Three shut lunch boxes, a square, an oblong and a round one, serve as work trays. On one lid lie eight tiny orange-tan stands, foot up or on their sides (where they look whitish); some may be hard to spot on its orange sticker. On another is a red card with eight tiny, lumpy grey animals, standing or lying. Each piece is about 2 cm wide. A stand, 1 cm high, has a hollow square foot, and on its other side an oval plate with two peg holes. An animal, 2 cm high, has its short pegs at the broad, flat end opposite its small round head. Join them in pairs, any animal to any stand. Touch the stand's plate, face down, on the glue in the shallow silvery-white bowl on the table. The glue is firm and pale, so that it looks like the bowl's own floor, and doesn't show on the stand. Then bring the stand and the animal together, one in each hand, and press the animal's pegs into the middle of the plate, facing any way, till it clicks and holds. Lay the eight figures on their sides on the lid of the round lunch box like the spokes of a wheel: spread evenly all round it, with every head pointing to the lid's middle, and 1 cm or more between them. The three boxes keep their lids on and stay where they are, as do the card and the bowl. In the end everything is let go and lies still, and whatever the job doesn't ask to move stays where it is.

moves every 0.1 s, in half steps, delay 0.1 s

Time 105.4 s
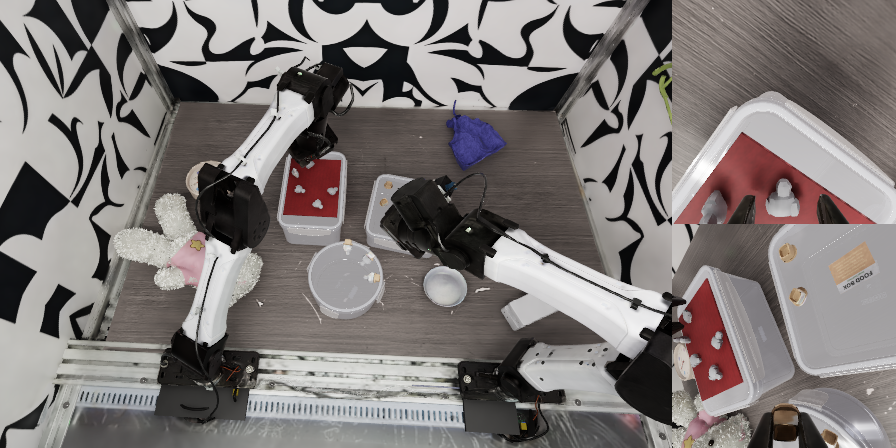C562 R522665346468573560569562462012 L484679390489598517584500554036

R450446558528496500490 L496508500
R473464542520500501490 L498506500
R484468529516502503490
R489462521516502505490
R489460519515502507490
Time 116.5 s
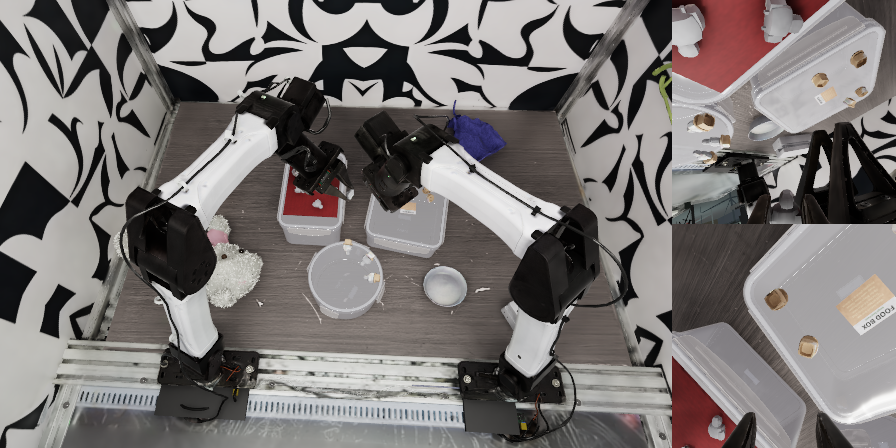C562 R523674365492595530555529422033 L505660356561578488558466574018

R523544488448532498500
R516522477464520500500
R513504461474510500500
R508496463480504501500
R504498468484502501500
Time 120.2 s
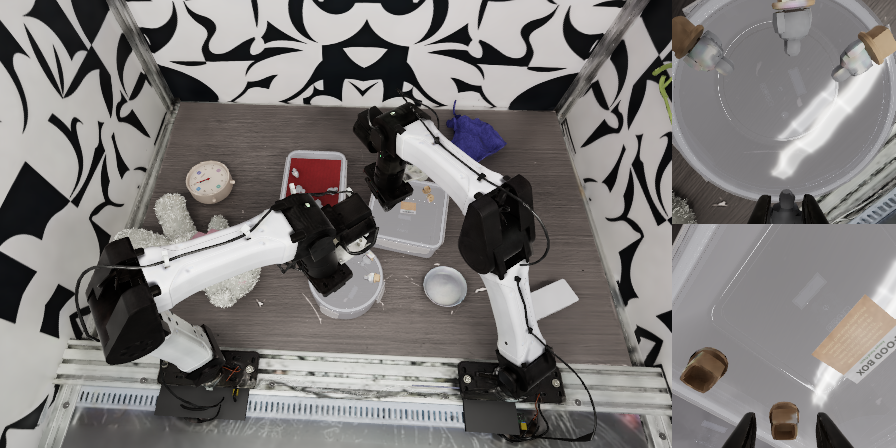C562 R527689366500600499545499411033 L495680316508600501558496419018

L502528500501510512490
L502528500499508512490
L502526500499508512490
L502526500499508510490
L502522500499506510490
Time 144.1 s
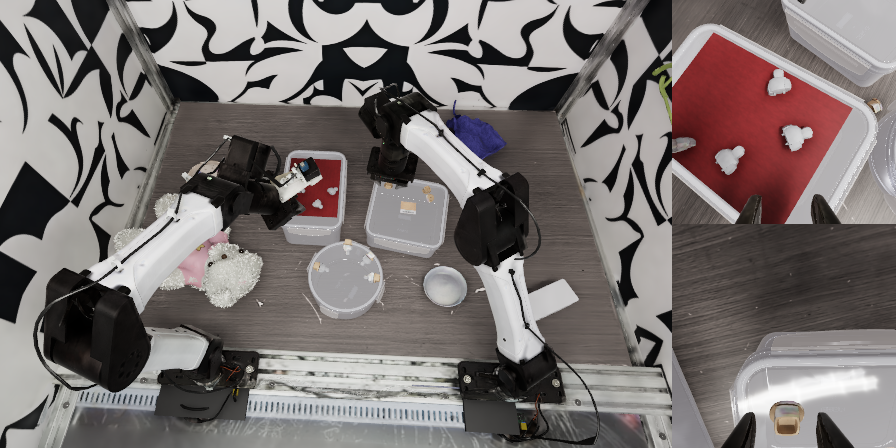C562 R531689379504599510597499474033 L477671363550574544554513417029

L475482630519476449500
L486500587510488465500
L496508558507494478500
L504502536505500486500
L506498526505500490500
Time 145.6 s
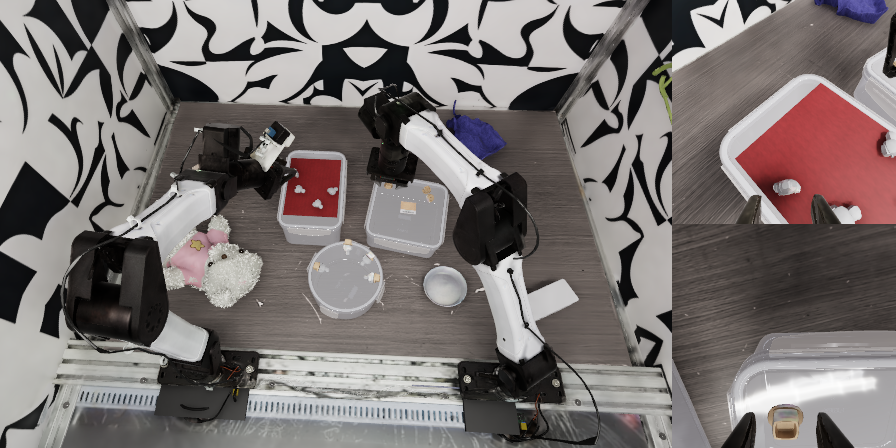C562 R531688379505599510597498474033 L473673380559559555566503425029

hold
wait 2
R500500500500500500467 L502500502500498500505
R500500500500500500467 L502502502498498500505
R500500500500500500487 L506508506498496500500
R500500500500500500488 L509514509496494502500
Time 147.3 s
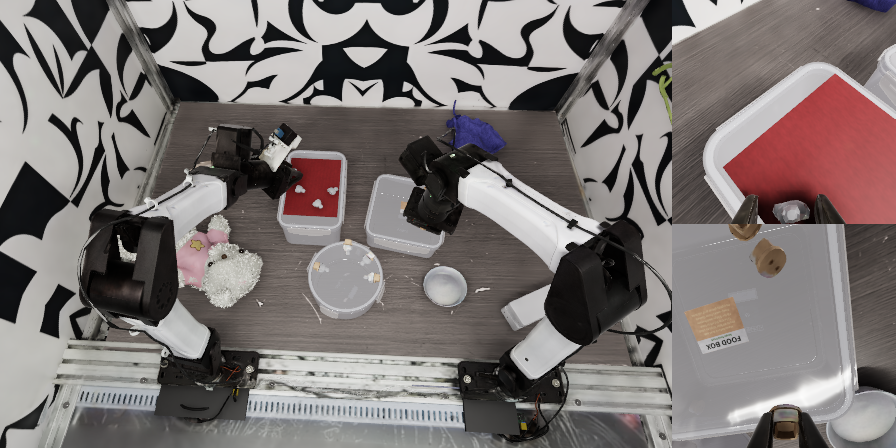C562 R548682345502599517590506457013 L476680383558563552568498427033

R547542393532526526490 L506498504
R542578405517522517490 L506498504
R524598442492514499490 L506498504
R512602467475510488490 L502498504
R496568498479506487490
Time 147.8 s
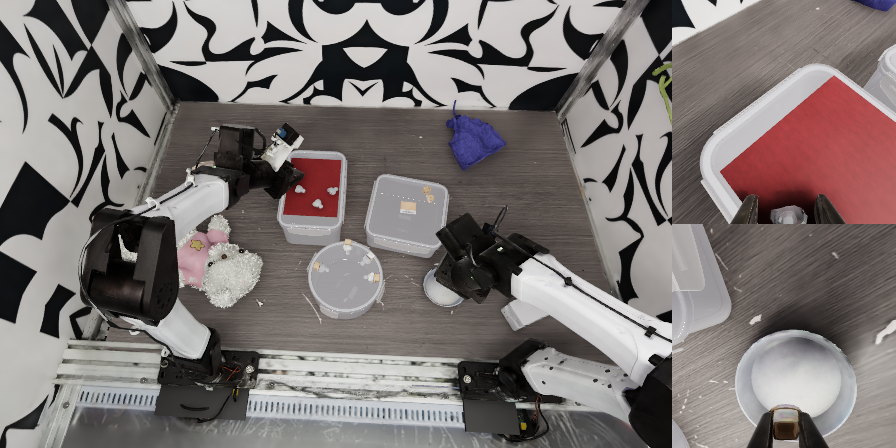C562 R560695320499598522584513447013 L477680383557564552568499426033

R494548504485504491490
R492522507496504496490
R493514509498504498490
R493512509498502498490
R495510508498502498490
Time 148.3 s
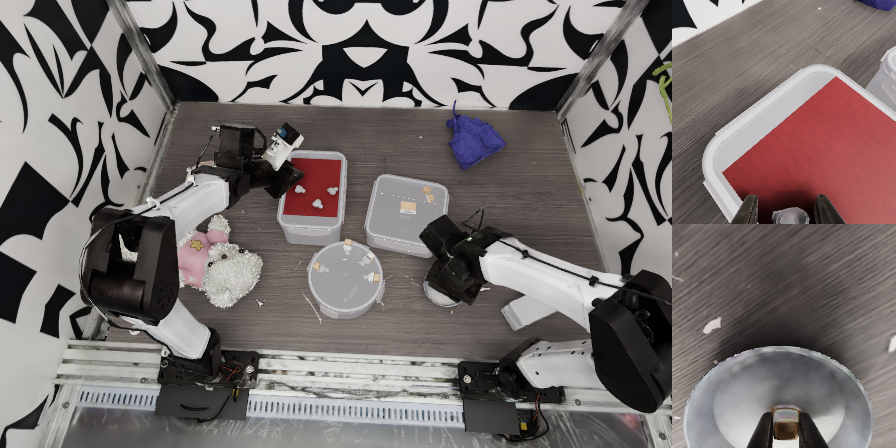C562 R560705320507599509583499445013 L477680384557564552568500427033

R494508506
R496510504
R496508504
R496508502
R496508502
R496508504
R496508504
R496508502
R496508502
R496508502
R489492513515494507490 L500500500500500500467
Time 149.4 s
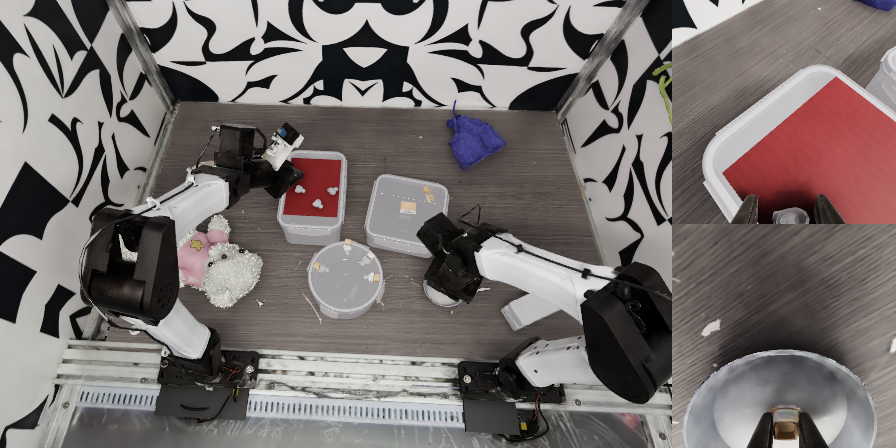C562 R560705320508599507583497445013 L477680384557564552568500427033

R484474523529484514490 L500500500500500500467
R466428536566458526490 L500500500500500500481
R455388543596436534490 L500500500500500500481
R445370544614418528490 L505486490493500492481
R437374548619414516490 L513472481489498487490
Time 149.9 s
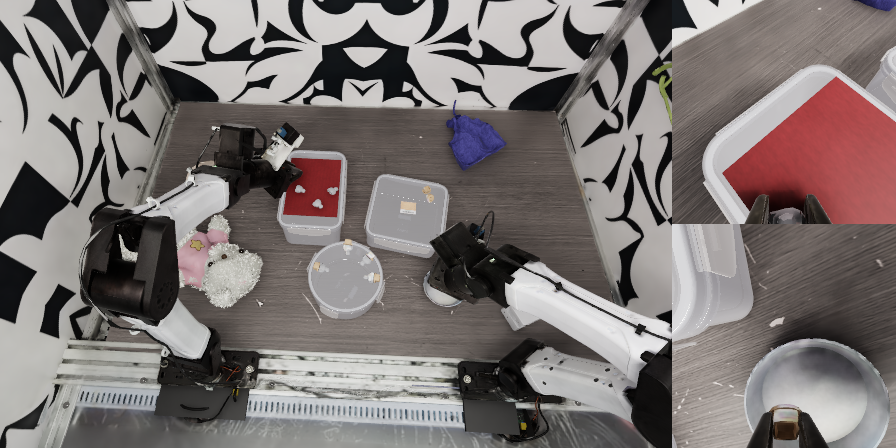C562 R556695323490592538591524466013 L477680384557564552568499427020

R433386549616418494490 L535454458464494470490
R431386547615424484490 L554438436443492458490
R431376549613434476490 L581430416416490450490
R433368547612444472490 L594436403396490447490
R431360545610454467490 L599450395377488452490
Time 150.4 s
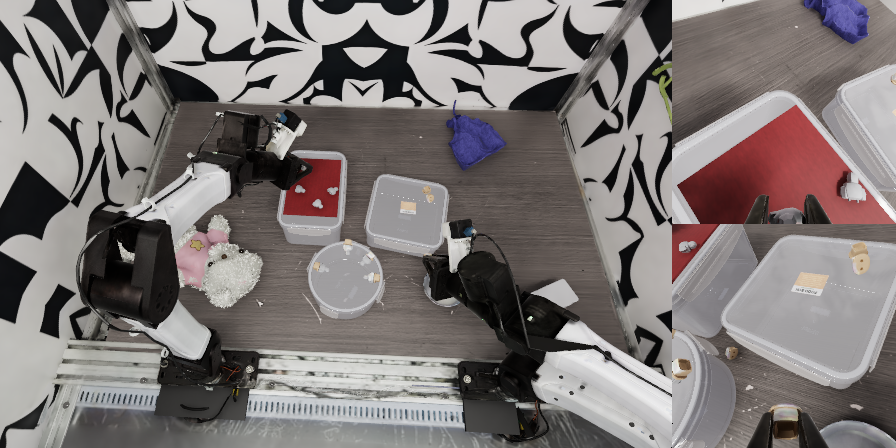C562 R545678329462556574593520532013 L485670379567562540569469434020

R433354541608462465490 L597472389361488457490
R436358536602470463490 L593484386348486470490
R442362534598478463490 L590480382342486479490
R448374530584484470490 L591466386343486489490
R450382527573490477490 L587458388345486496490
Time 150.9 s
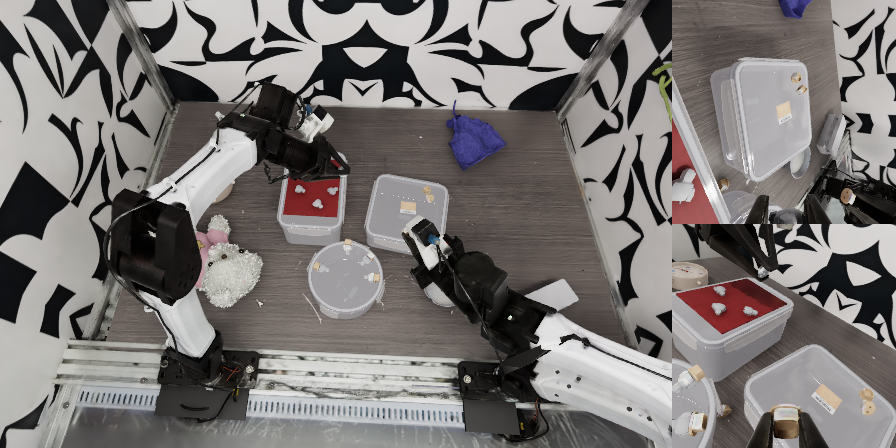C562 R533663336453526584579470553013 L506660366581559499558421482020

R460398527553494490490 L578462403364490503490
R468418526536498500490 L568470413382494508490
R483434515524500506490 L547478427414500508490
R490444507519500511490 L532486434442504508490
R496448500515498513490 L511492449462502507490
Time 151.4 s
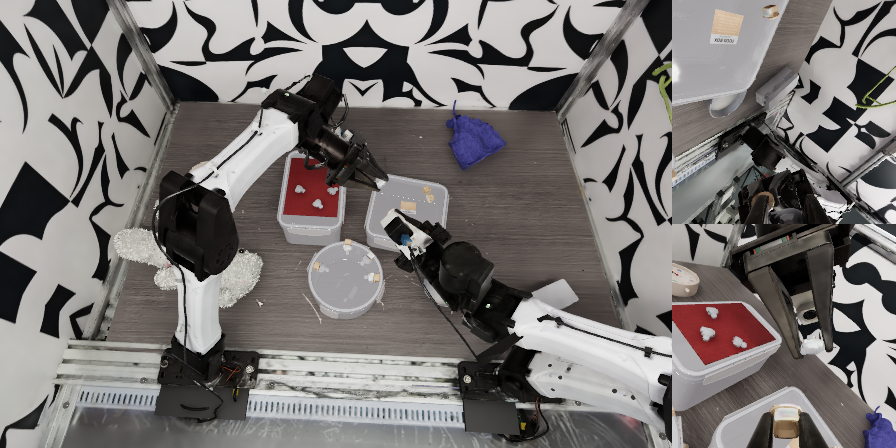C562 R527656341453516587571449548013 L523653355582548468557425534020

R496452498513498513490 L502496464474502504490
R496454498513498513490 L496498476480500503490
R496454498511498515490 L495500478482502503490
R496458498511498513490 L495500480484502503490
R496466498509498511490 L495500480486502501490
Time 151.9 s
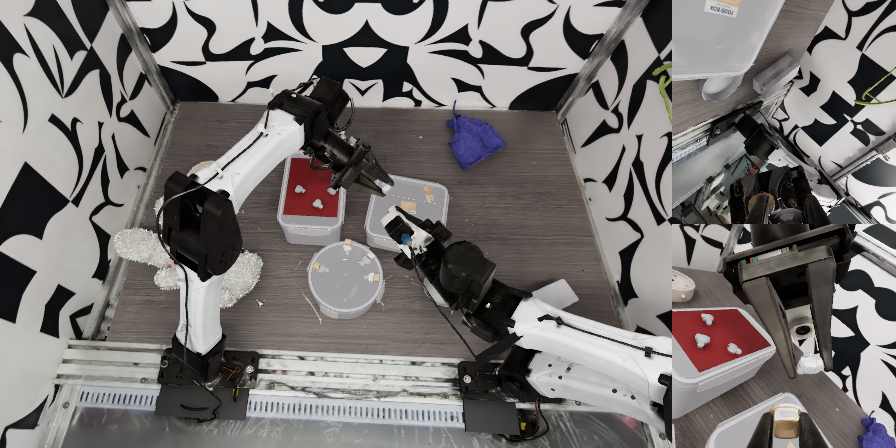C562 R526653342453512587572448546013 L524652352581546464558429539020

R498478496505498508490 L495502484488502501490
R498492498 L497502488492502501490
L497504492494500502490
R498504498 L498506496
R498506498 L500506498
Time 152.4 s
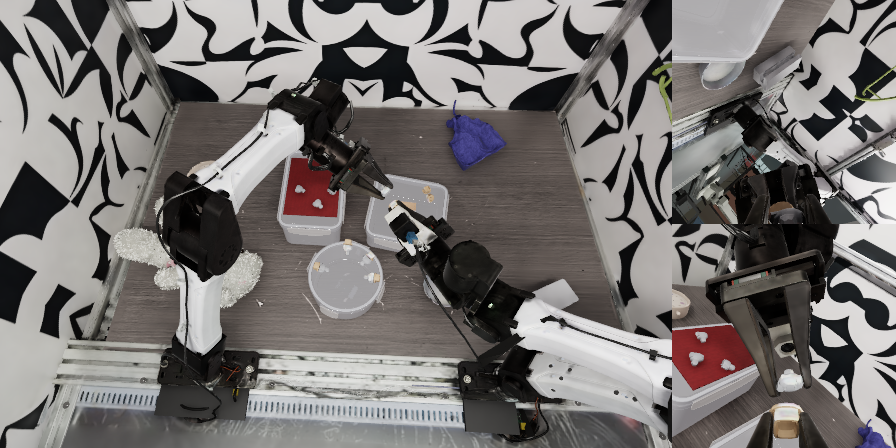C562 R526649342452507588574450544013 L524651350581544461558431543020

R498506500 L500506498
R498506500 L500504500
R500506500
R500506500
R500506500
R500506500
R500506500
R500506500
R500504500
hold
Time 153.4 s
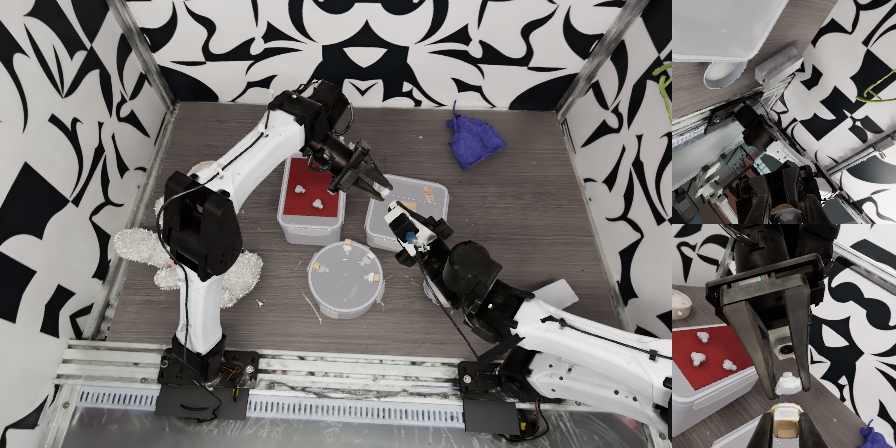C562 R526649341452507587574450545013 L524652350580545461559432544020

hold
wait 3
L500500496500502500490
R502498502 L501500492
R502498502502502502490 L503500490498504500490
R502498502 L505500488
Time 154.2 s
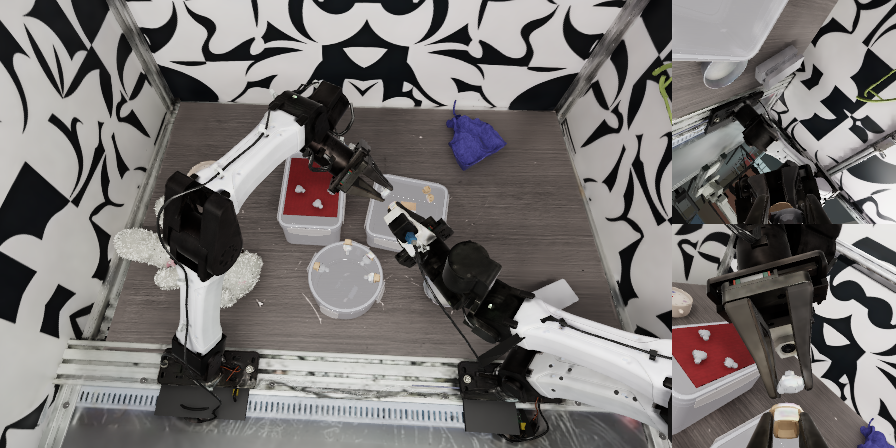C562 R526650341452508587574450545013 L524652349580545460559432544020

R502498502 L503498490
R504498502 L503498492
R504498502 L502496494
L500492498
L500492498
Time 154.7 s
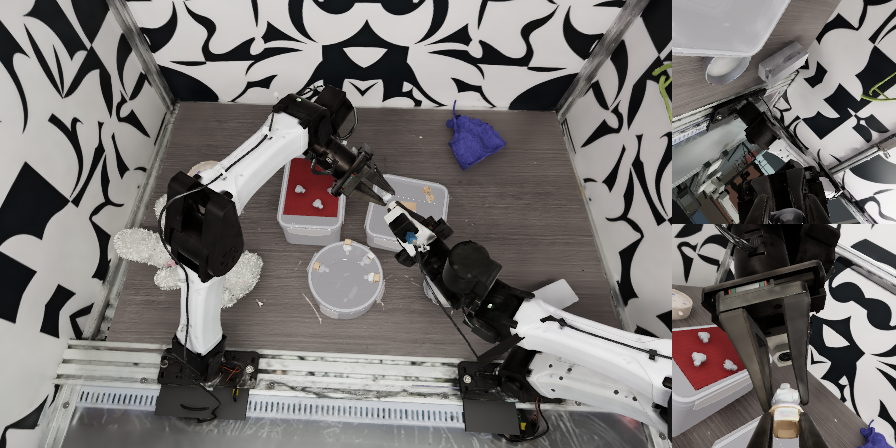C562 R526649341452507587574451545013 L525653348579545459560433544020

L498492500
R502506500 L498492498
R502506500 L498492498
R502508500 L498492498
R502508502 L500490500
R502506500 L500492500
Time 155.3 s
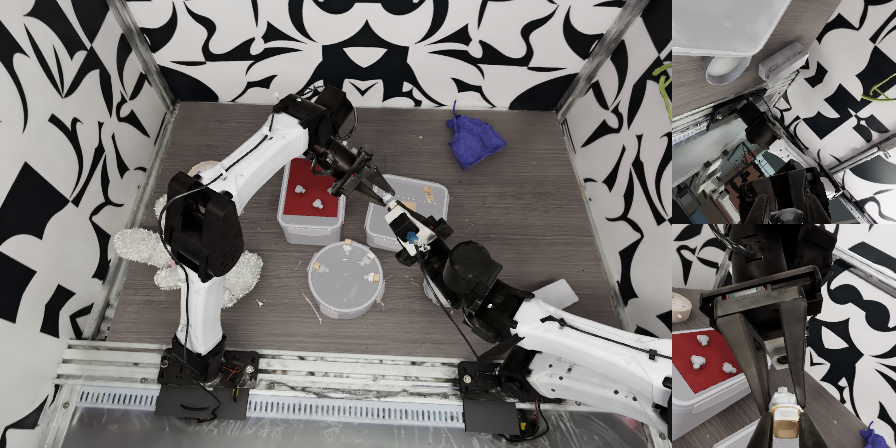C562 R526649341452506587575451545013 L525653348579545459560433544020

L500492500
L500490500
L500492500
L500492500
L500492500
L500494500
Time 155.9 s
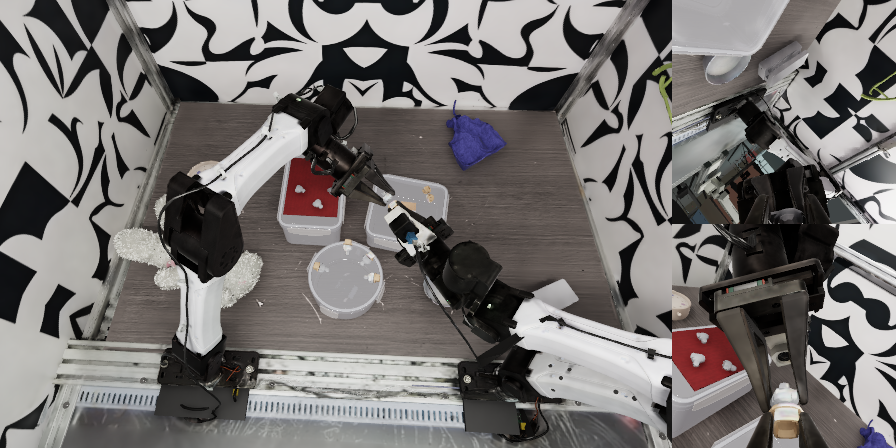C562 R526649341452507588575451545013 L525653347579545459560433543020

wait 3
R500502500
R502504500498500498490 L500496500498502498490
R502504502 L502496496
L504496494
L503504492498504500490
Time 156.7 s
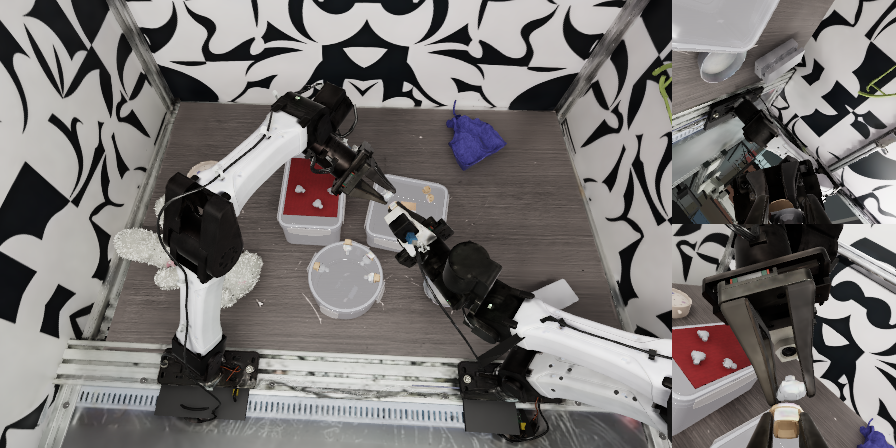C562 R526650341452508588574450545013 L525651347580544459559432543020

L505504490
L505504490
L503506492
L503506492
L504506494
L504506494
L502506494
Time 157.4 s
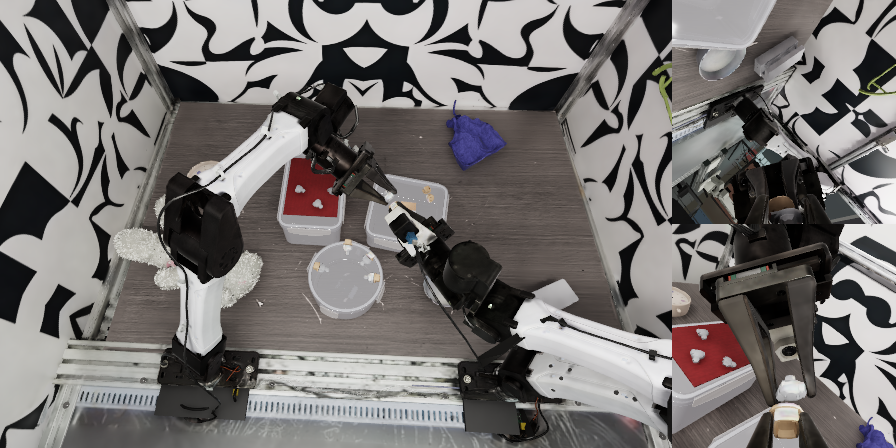C562 R527650341453508588574450545013 L525651347580543458559432543020

L502506496
L502506496
L502506498
L502506498
L502504498
L502504500
L500504500
hold
R498504500 L500504500
R498504500
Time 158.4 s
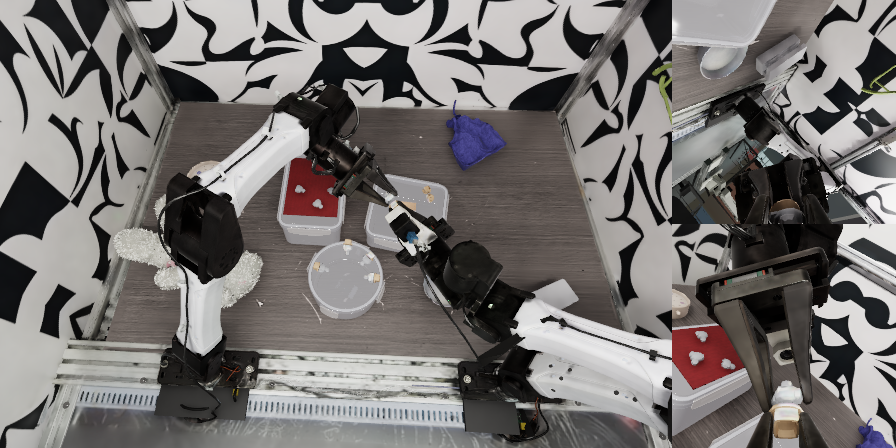C562 R527649342453507588575450544013 L525651346579544457560432542020

R498504500 L500504502
L498504506
L498504506
L498502506
L498502504
L498500504
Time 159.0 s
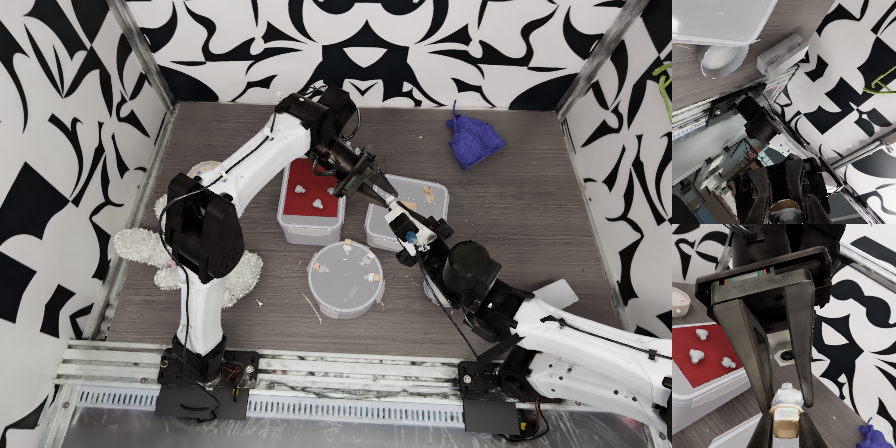C562 R527650342453508588574450545013 L526652346579544457560432542020

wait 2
L502500498
L506502494500502500490
R500498500 L505500490
L505498488498504500490
L507498485
L509498485
L509498485
L509498485
L509498485
L507498485
L509498485
L507498485
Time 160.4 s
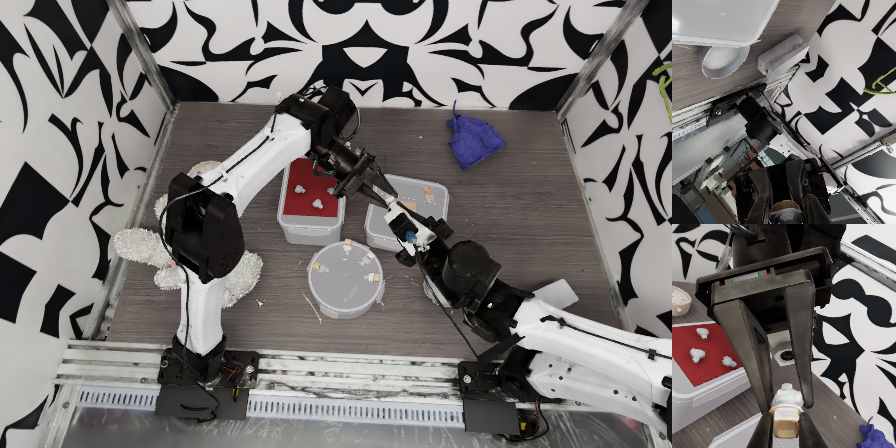C562 R527650342453508588574450545013 L526652345579544456561433542020

L505496490
L502498494
L502498494
L502498494
L502498494
L502498494
L502498494
L502498494
R502498500 L495506512504498502490
R502498498 L490514531508494505490
R502498498500500502521 L490514529508494505490
R500498496500500502521 L490514529508494505490
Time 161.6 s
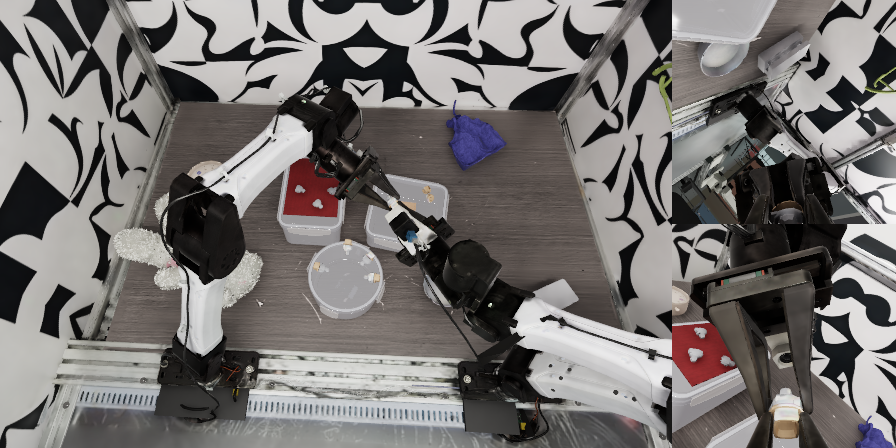C562 R527650342453509588574450545016 L526652345578543456561433542020

R502498498500502502517 L490514529508494505490
R506498502 L488514531508492505490
R506498502 L486514533508492503490
R506498502 L486514531508492505490
R508496497502502500500 L488512527506494506490
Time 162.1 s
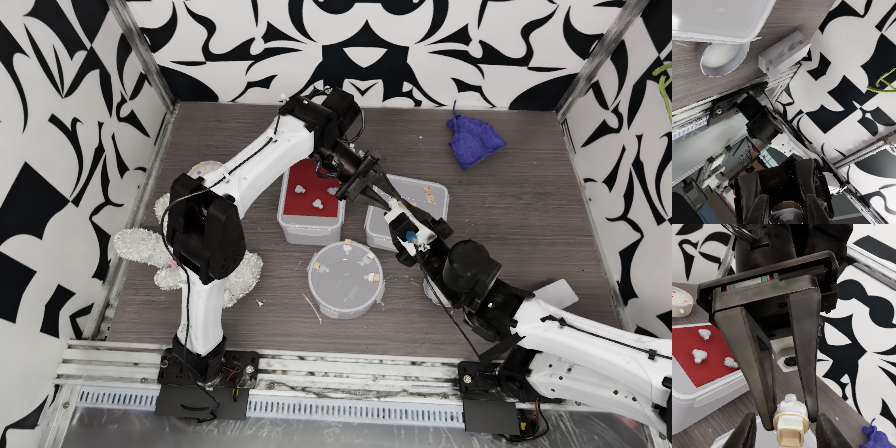C562 R526650342452509587574451546033 L527652344578544456561432541020

R510496495 L490510523504494504490
R513496487504500502500 L493508518
R515504479502500502500 L495504514
R514518471500492502500 L491510519510500501490
R512526467498486500500 L487512521520502501490
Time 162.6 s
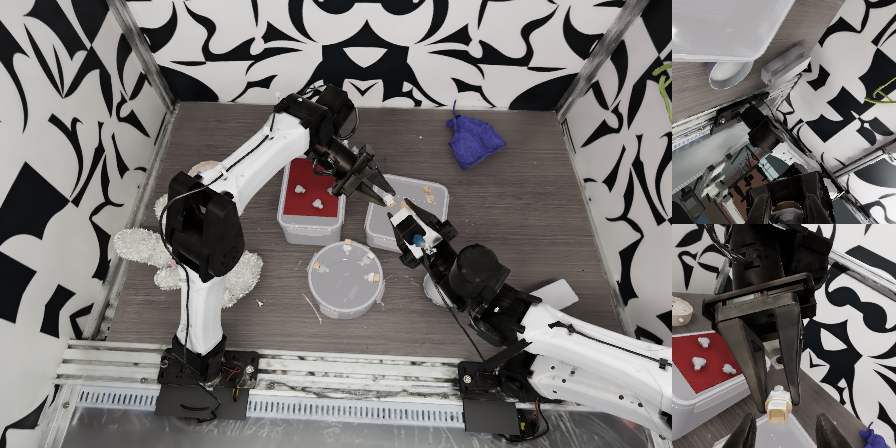C562 R528647339451504587575452545033 L525654348578547460562433542020

R533548482488482499495 L479518513548518501490
R548566495480478497495 L472526502572532503490
R577590517466482498500 L463530486593550506490
R584606522452482499500 L456528477605562509490
R588612524436482508500 L454518471611576511490
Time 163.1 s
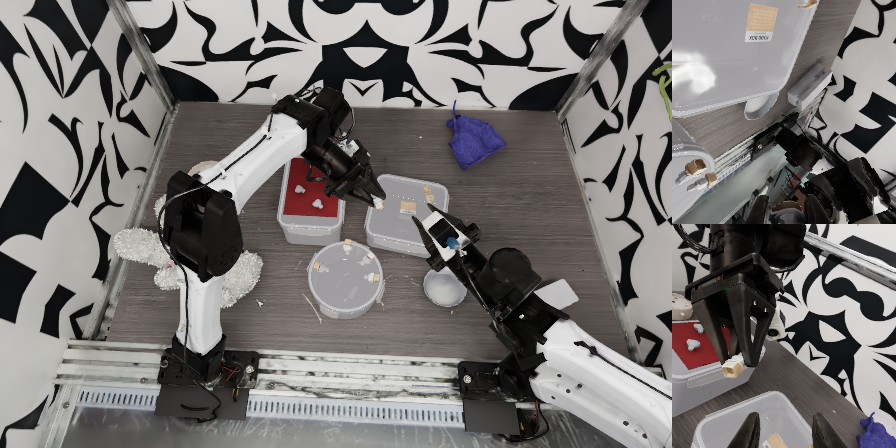C562 R541652341449506586576457549028 L520662351571561467568427511020

R584612520427482517500 L456514467611586513490
R575598519426484527500 L456518467607594517490
R568580521430488535500 L450524469602600523490
R541548513450490529500 L448526473596608528490
R518528503467490522500 L448524475590612530490
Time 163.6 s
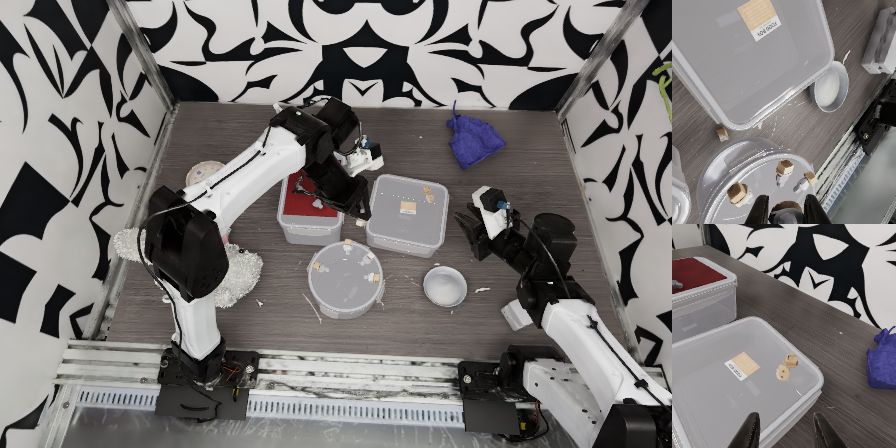C562 R565670351452534581583488555028 L513667345550584480559451436020

R495512492483488515500 L446522476583620535490
R493510490489490509500 L446520474577624539490
R495512490492494507500 L446518476571628541490
R495510492492496505500 L444518476563632546490
R498510494494496502500 L444516478556632550490
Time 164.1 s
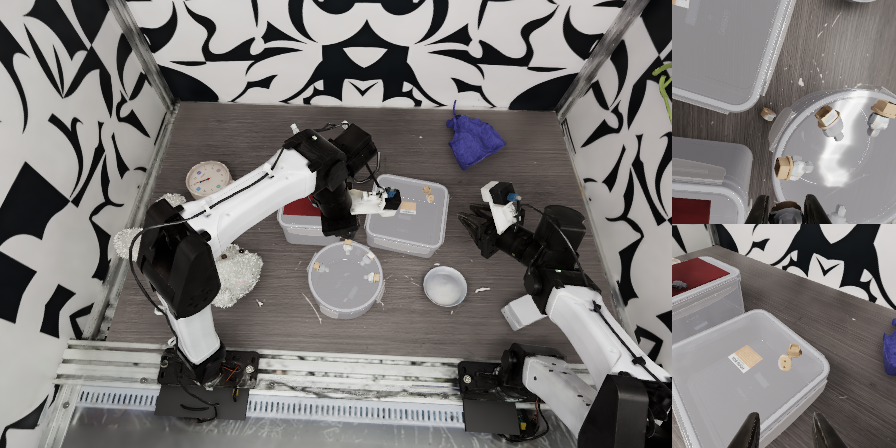C562 R566671351446536576581498558028 L505674339521598497499497400020

R500510496494498502500 L449514481548634555490
R500510496494498502500 L456512479535616550490
R500508498 L462508478527598544490
R500504498 L471510484514566533490
L479510487508540524490
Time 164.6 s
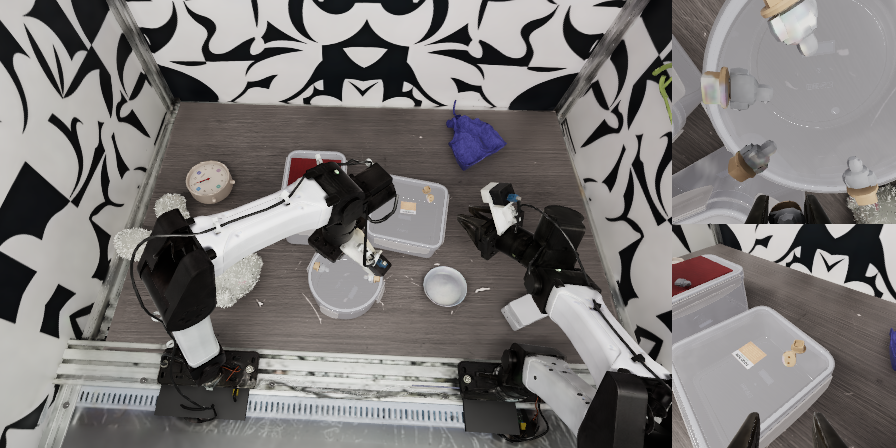C562 R566672350445537575581501559028 L498680334495599513433506426020

L485508493503522514490
L489510493499512512490
L491514491497508510490
L493516490497506510490
L495514490497506508490
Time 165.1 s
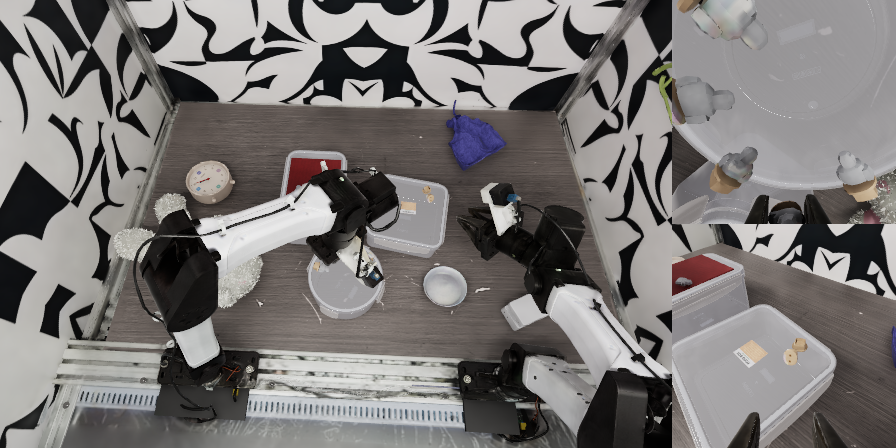C562 R566672350445538574581502559028 L497682334489598516424502435020

L495512490497504508490
L495510490496504506490
L495508490496504506490
L495506490498504506490
L495504490498504504490
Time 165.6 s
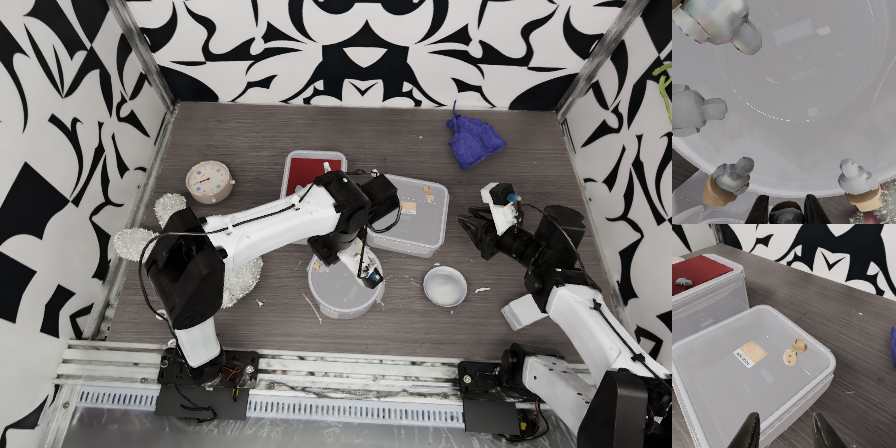C562 R566672350445538574581502559028 L497684334488598515424501435020

L495504490498504504490
L495504490498504504490
L495504490498504504490
L495502492
L496502494
L496500496
L496500496
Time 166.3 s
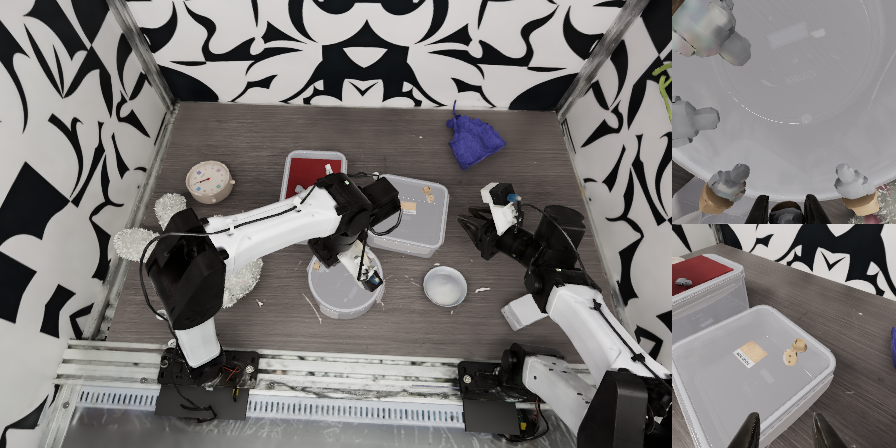C562 R566672350445538574581502559028 L497684334487598515423499436020

L496500496
hold
hold
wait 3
L500498500500500500514
L500498500500500500509
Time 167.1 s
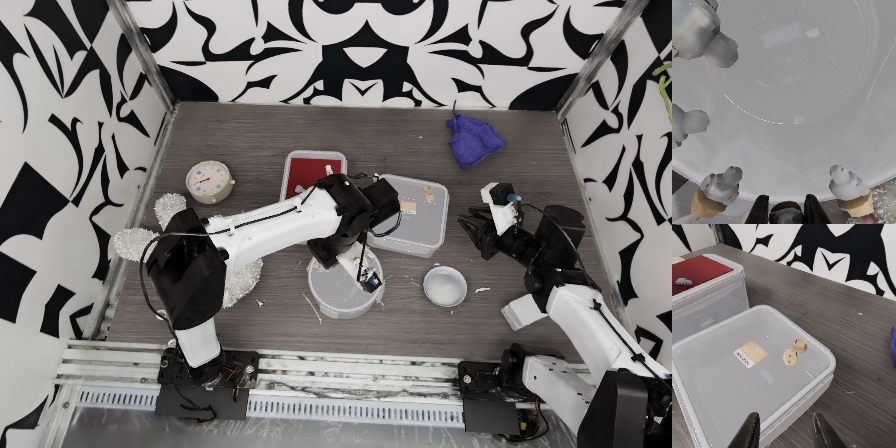C562 R566672350445538574581502559028 L496684333486598515423498436020

L502498502500500500507
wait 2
L502498502
L502498502
L502498502
L502498502
L510490499502492494500
L516482499501486490500
L546464499501468478478
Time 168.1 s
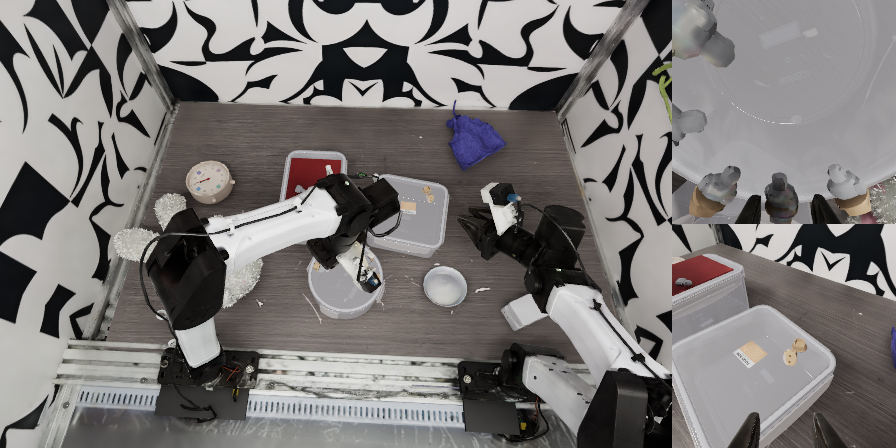C562 R566672350445537574581502559028 L496684333486598514423498436029

L574450501500450468478
L613464504494434464490
L633488505484422467500
L633530507476424476500
L625556508473428482500
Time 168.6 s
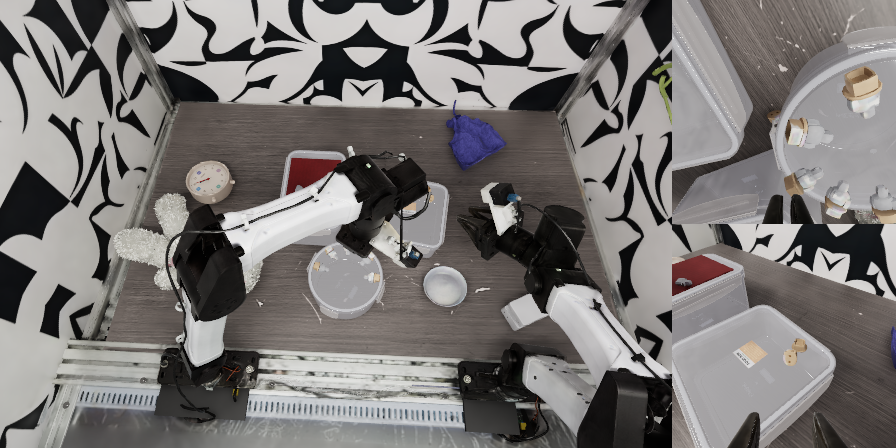C562 R566672350445537574581502559028 L518677337501599512450511414004

L588576504476446494500
L564584502480462501500
L532566494484478503500
L518544493488486503500
L510516493492492499500
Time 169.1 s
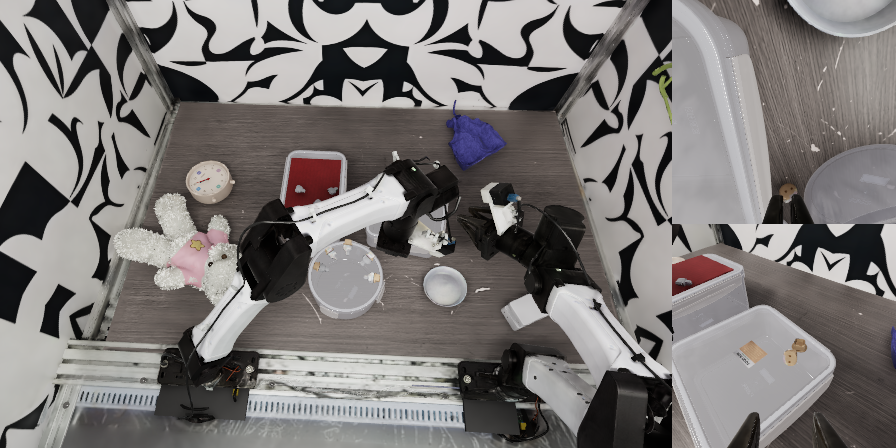C562 R566672350445537574581502559028 L529692339497600503470502405004

L510502495496494496500
L510502495496494496500
L508504495496496496500
L508504495496496496500
L508504495496496496500
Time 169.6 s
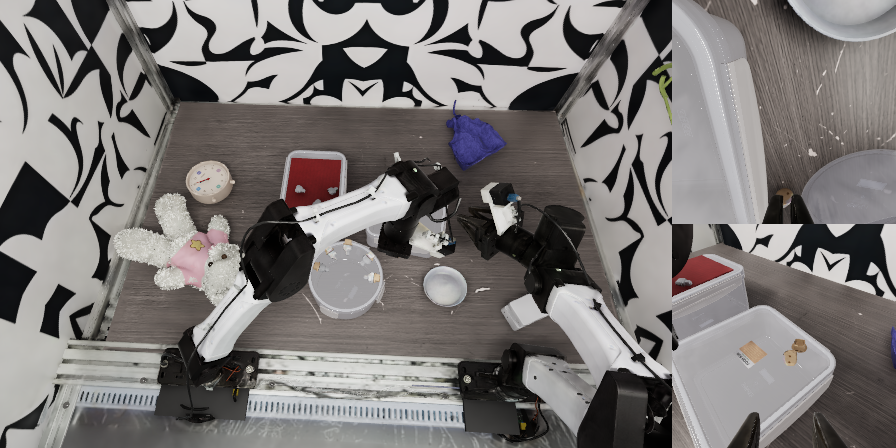C562 R566672350445537574581502559028 L529692338497600501472500404004

L508504497
L506504500
L504502502
hold
hold
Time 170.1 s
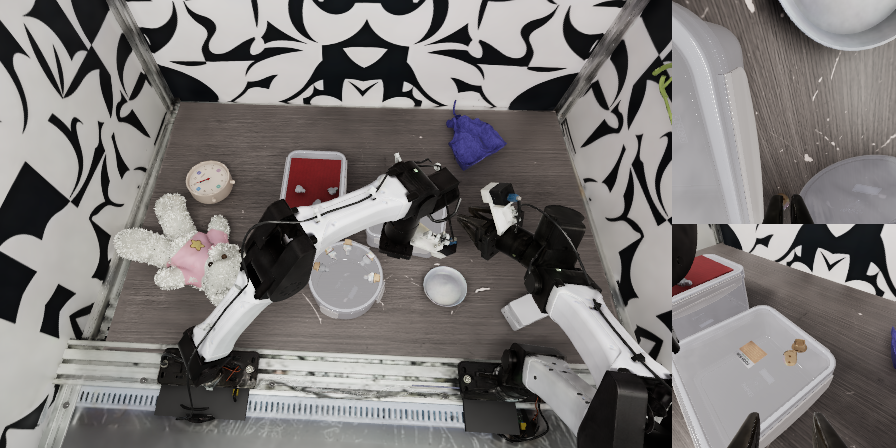C562 R566672350445537574581502559028 L530693337498600499473499404004

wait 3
L502500504
L502500506
L503500510500500502500
L503502512498498504500
L501502514
L495502512498498504500
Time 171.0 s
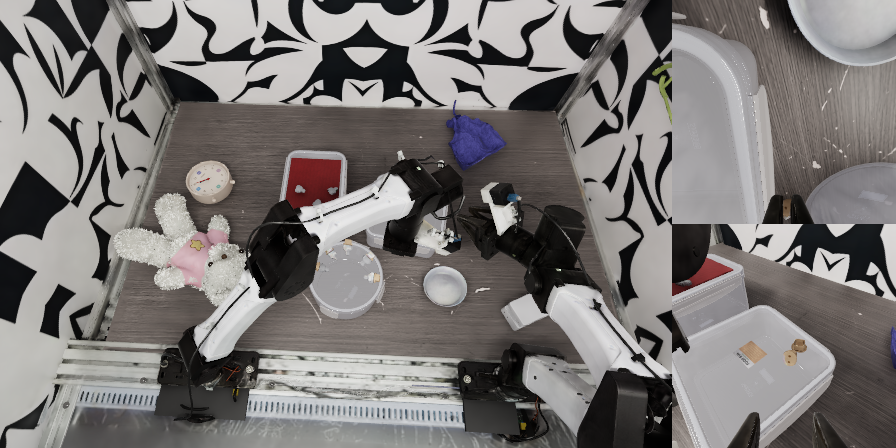C562 R566672350445537574581502559028 L533693339500600500473500404004

L491502513
L491500517500496502500
L491500515
L491502513
L491502509
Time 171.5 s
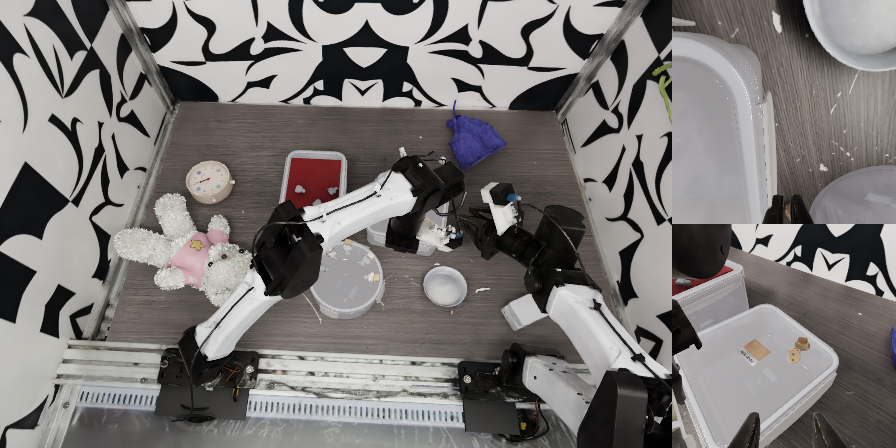C562 R566672350445537574581502559028 L534693341500600500474500403004

L490502507
L490502507
L490502507
L490502507
L492502505
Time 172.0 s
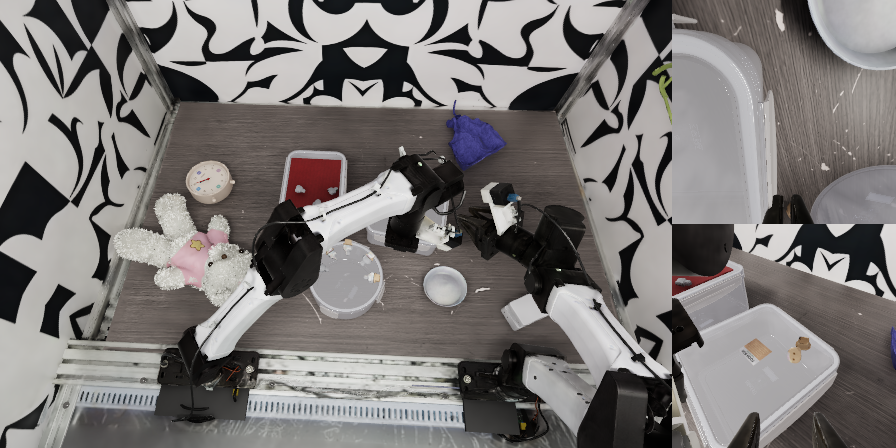C562 R566672350445537574581502559028 L533693341500600500475500403004

L494502502
L496502500
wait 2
L498500500
L498500502
L500500504
L502498506
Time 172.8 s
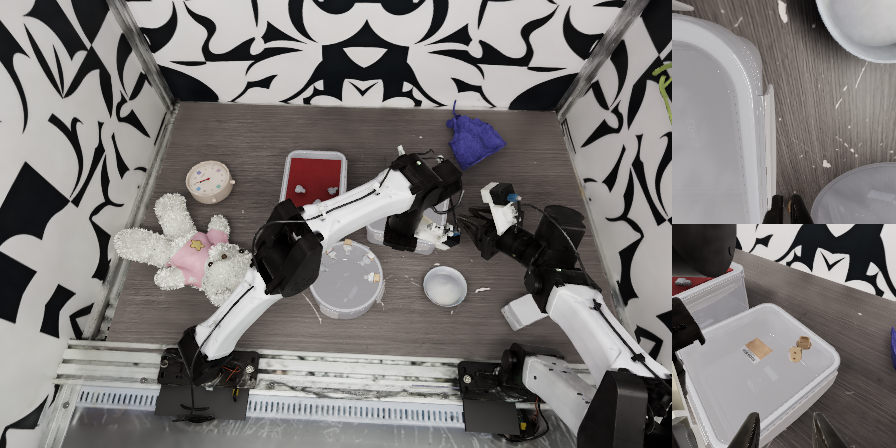C562 R566672350445537574581502559028 L533693342498600499475499403004

L504496506
L504496506
L502492502502502496496
L502488500502504496500
L492474495500516496500
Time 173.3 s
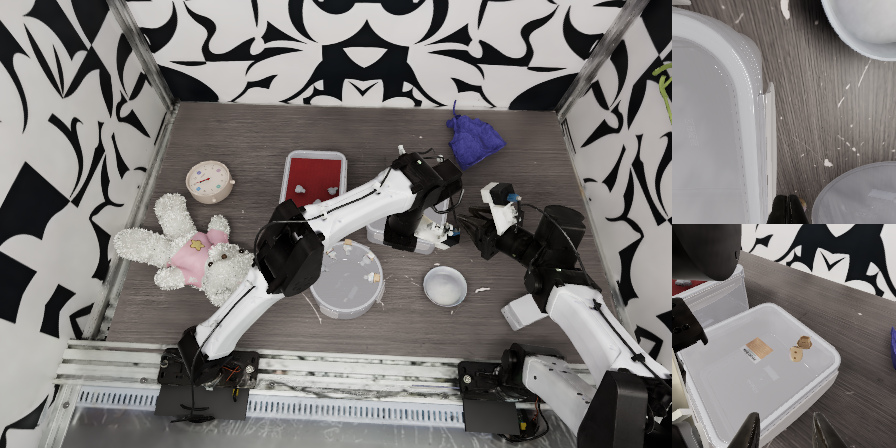C562 R566672350445537574581502559028 L532694342498600499475499403000

L485458489498528496500
L460452495494536500500
L440442500488540503500
L419450514482538503500
L409462520478536505500
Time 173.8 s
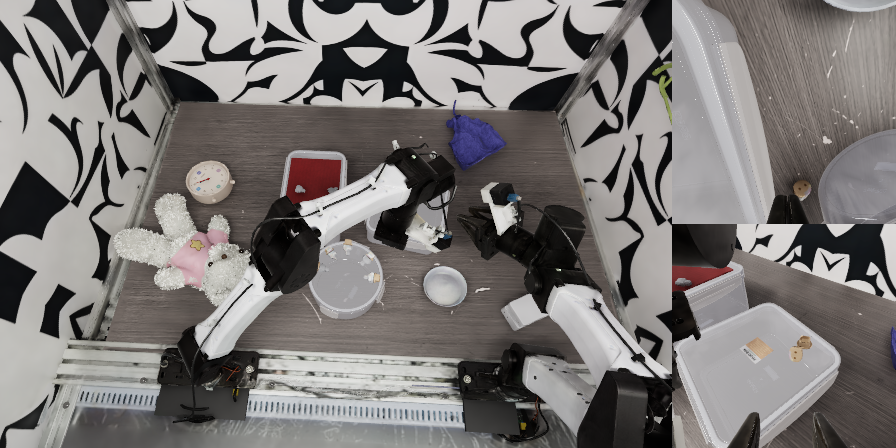C562 R566672350445537574581502559028 L527692344493600496461494408000

L417482520472538506500
L427500513470540506500
L454516495470536506500
L472538478470530508500
L488536469474520508500
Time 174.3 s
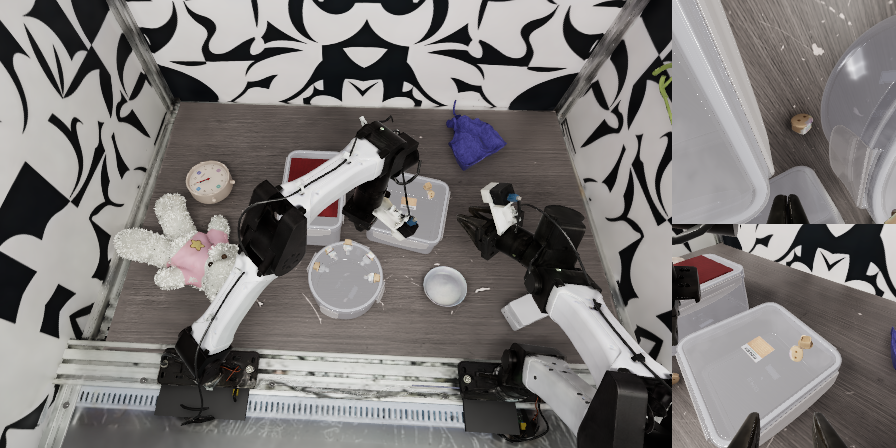C562 R566672350445537574581502559028 L512693352486598485447480418000

L494520466478514505500
L498502470486508501500
L498494474488506501500
L500492474490504501500
L498492474490502501500
